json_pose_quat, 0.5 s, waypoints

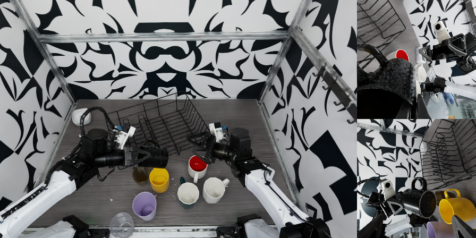R 274 -115 240, 39 89 -24, 4 -28 -96, 96. L 233 54 243, 26 -89 -36, -39 -44 81, 7. Camera -121 -56 889, 63 -1 -78, -1 -100 0
{"right": {"position": [0.274, -0.115, 0.240], "rotation": [0.593, -0.780, 0.104, -0.173], "gripper": 0.096}, "left": {"position": [0.233, 0.054, 0.243], "rotation": [0.519, 0.819, -0.098, 0.223], "gripper": 0.007}}

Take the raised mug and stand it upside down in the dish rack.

{"right": {"position": [0.261, -0.089, 0.265], "rotation": [0.674, -0.723, 0.098, -0.113]}, "left": {"position": [0.255, 0.037, 0.285], "rotation": [0.618, 0.733, -0.072, 0.273], "gripper": 0.000}}
